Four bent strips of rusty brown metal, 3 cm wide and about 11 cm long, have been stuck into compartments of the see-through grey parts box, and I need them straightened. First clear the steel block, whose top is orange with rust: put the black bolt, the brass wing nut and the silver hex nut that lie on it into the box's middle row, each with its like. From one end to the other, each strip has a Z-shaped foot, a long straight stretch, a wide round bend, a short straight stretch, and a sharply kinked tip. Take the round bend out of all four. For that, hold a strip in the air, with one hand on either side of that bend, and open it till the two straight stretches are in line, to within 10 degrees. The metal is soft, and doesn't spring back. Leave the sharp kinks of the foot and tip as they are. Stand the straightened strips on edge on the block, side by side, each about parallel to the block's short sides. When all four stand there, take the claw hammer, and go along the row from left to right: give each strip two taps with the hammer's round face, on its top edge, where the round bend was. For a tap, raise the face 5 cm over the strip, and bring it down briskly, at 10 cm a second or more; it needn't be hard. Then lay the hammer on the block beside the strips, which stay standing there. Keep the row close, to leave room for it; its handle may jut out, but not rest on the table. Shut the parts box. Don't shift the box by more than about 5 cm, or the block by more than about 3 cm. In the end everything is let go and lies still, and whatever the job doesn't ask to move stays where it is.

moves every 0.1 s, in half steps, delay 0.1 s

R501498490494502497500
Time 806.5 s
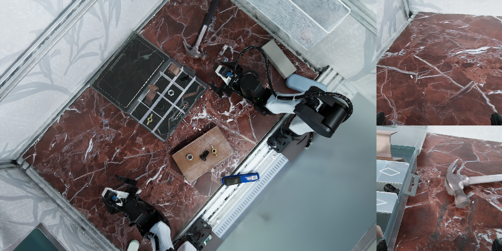C585 R523774324428542555557492582095 L422770209417538541546505589095

R503496480489502494500
R500486468483504492500
R495472461479506493500
R490470456475508491500
R490474452473510488500
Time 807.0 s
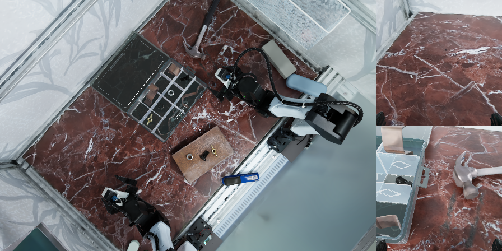C585 R523772318429549551556496583095 L422770209417538541546505589095

R491484444470512484500
R492490438468514482500
R489492430466518479500
R488492426464520479500
R497494449474520482500
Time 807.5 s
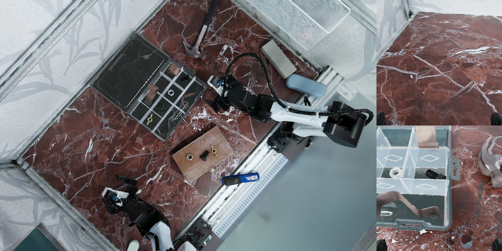C585 R518769305435563542558505582095 L422770209417538541546505589095

R498500451474522480500
R498510443473522476500
R490508438475518478500
R487504434477518479460
R489506434477520477460
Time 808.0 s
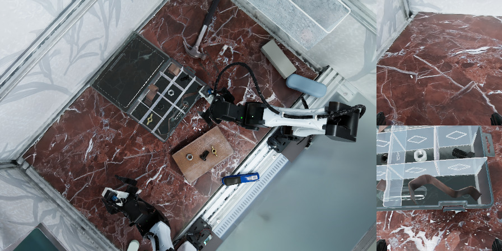C585 R513768291445576534563511577086 L422770209417538541546505589095

R485506429477520475470
R486506425475522473490
R490506424477522473495
R492508422478522471500
R503508444483518476500
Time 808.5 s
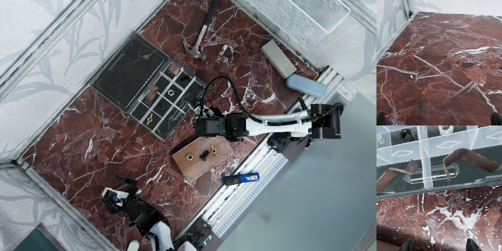C585 R507768276458587526570513570047 L422770209417538541546505589095

R504508442483518474500
R505506434482518471500
R493504416480516469500
R503504434483512474500
R512504437484514470500
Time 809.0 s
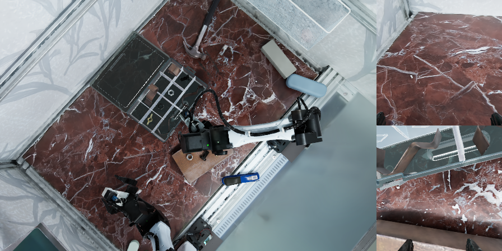C585 R501769262471594518577512563047 L422770209417538541546505589095

R517502434484516468500
R507498420482514465500
R514502437488510470500
R525502451488510468500
R529498462490512468500
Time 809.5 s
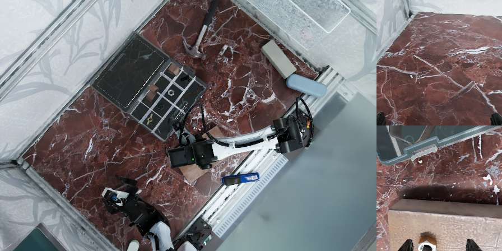C585 R498769249483598509582509557047 L422770209417538541546505589095

R522494459490512470500
R524498459492508473500
R529500466494506473500
R531502476495506475500
R527500481497504479500
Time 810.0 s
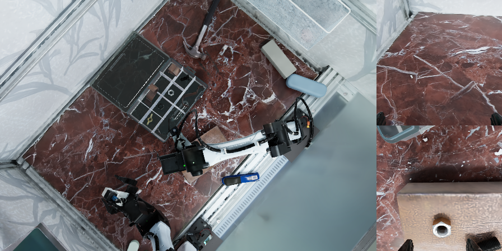C585 R496767242493600503585505552047 L422770209417538541546505589095

R524500483498504482500
R521500481498504482500
R519500480498502482500
R520502483498502484500
R524502489500502484500
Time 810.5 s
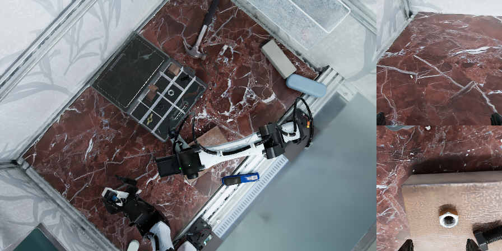C585 R496766238497600500586503550047 L422770209417538541546505589095

R525502493502502486500
R523502495502500486500
R523504497504500488500
R523504497504500488500
R521504497504500488500
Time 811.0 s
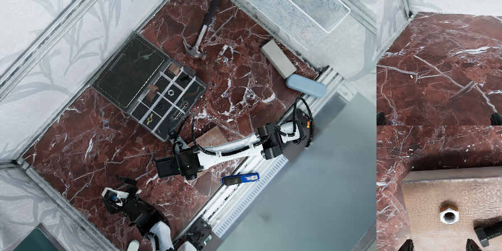C585 R496766238498600499587502550047 L422770209417538541546505589095

R518504498503500490500
R512504500501500492500
R508502503
R504500503
hold
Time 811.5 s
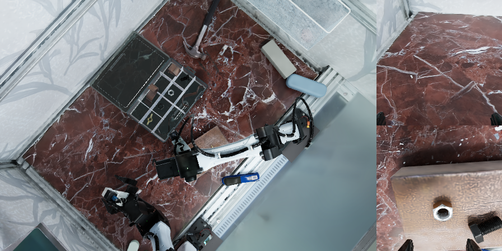C585 R499767237503600500587497550047 L422770209417538541546505589095

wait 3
R498512502500494502500
R496524503499486504500
R499538506500486502500
R499542506500488502500
R496534503499490504500
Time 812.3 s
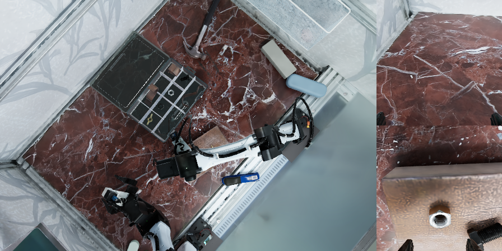C585 R500771237505600501585495553047 L422770209417538541546505589095

R494518501499492506500
R496516501499494506500
R498514502499496504500
R499516504
R499514504
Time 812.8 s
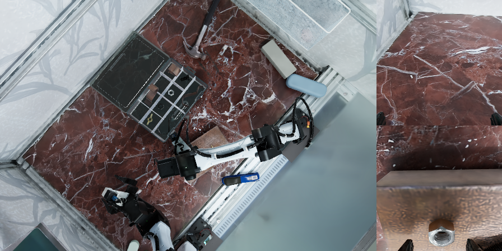C585 R499776237504600501584496555047 L422770209417538541546505589095

R501516504
R503514504
R501512504
R501506504
R501504504
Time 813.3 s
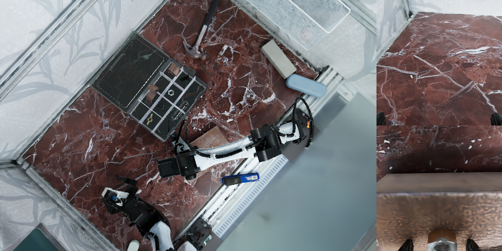C585 R499778237504600501584496555047 L422770209417538541546505589095

R501500504
R501500504
R501500504
R501500504
R501500504
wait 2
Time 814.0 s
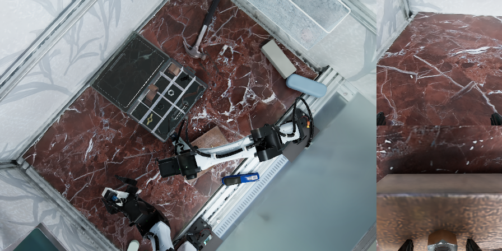C585 R499779237503600500583497556047 L422770209417538541546505589095

hold
hold
hold
hold
R502500502500500498460
R502500502500500498460
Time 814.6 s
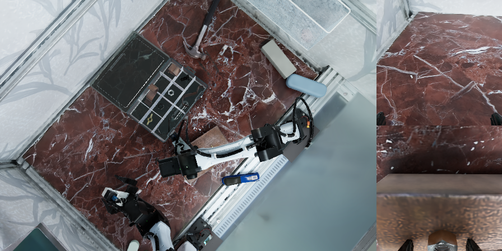C585 R499779237503600500583498556037 L422770209417538541546505589095

R502500502502500498475
R504500501502500498479
R502500500502500498479
R502500500502500500479
R502488500 L515504508499504494500
R504476501502500498490 L530506516497510490500
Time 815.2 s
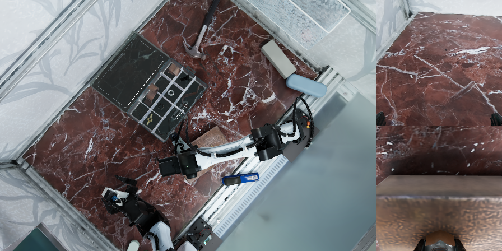C585 R499779237502600500583498556023 L422770209417538541546505589095

R503458508502498498490 L555506529496516483500
R494440515502496502490 L573498544497522479500
R488442515501494506490 L569500540497520479500
R485450536503490508490 L570506536493520477500
R482456556503486510490 L572506534491520477500
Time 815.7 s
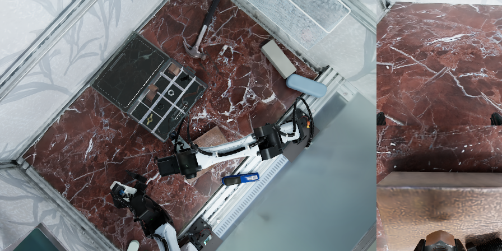C585 R500774239504600501582496557023 L431770215425545548555502583095

R480456558502484512490 L568504533493518479500
R473456569504482517490 L572498534493518479500
R472456573504476519490 L574500532489516476500
R470462577503474521490 L576498532489516476500
R471468583503474521490 L579496529487516478500
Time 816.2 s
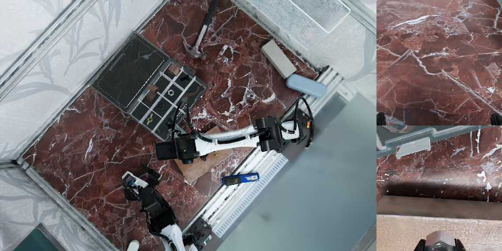C585 R498771251503600504577495563023 L445771222438556555566499575095

R467472584505472521490 L579498525485514478500
R463472584505470521490 L584500523483514478500
R466472556504476519490 L557498512488508484500
R466470558504478519490 L557498508486506484460
R465470564504478519490 L563498508482506483460
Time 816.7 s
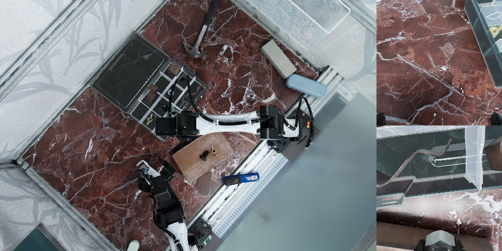C585 R495770269499600505569497573023 L461770230455568558575495566086

R459468577503478521490 L580490521482510481465
R459468565503482521490 L561492514484508486485
R455466567502486518490 L560504504480504487492
R451470564502488516490 L567510499474506484500
R448476572500490514490 L584504509472508484500
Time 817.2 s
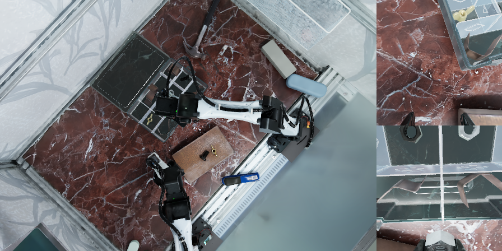C585 R492767283493600506563499578023 L474767236466576556580492560041

R462492559499492508490 L564500505478506487500
R471500555497494504490 L563502498475504489500
R472498547496494503490 L568506493471504488500
R465490550495494505490 L583502499468508486500
R467492534495494505490 L567502497473506488500
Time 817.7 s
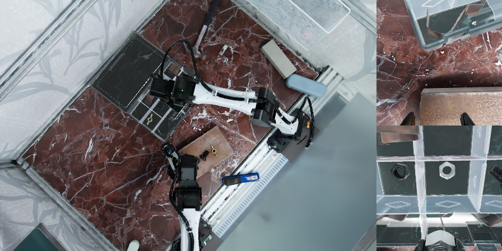C585 R487766295491599507561500579023 L487766240476584549583492555041

R478494527497496504490 L564502490471504488500
R484496516 L571506485467504490500
R480496513497498506490 L584504489463506489500
R479496509497498506490 L569504485467504490500
R481498506497498506490 L563504478465504491500
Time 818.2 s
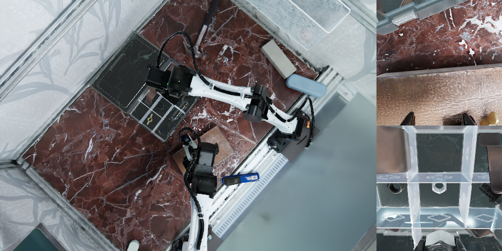C585 R484764302491599507560500580023 L505765245487592538587492549041

R483498504497498506490 L558506475463502493500
R484500500497498508490 L561504478463504493500
R484498500497500508490 L556506475467504494500
R482500500497500508490 L533506466470502496500
R484498502497500508490 L525504467474502499500
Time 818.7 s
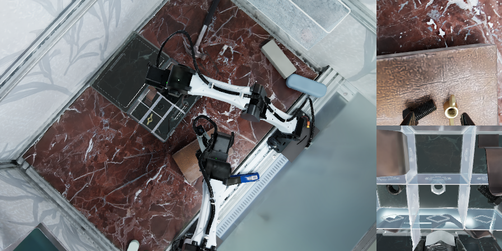C585 R484764302491599506560500580023 L517764248494597525588494546041

R484498502499500508490 L520504470476502499500
R486498502 L524504475478502499500
R492498501 L522504475478502501500
R496500499 L518504474478502501500
L515504476480502501500
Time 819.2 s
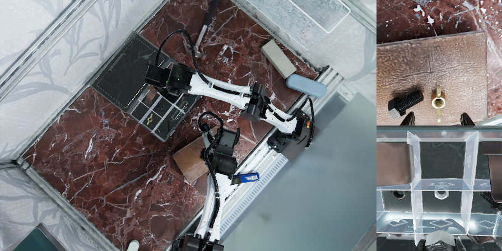C585 R482764303488599506560503580023 L522764248496598518589495545041

L511504475480500501500
L509504475482500502500
R504500499 L507504477486500502500
R504502499 L503504474488500502500
R504502499 L501504476488500502500
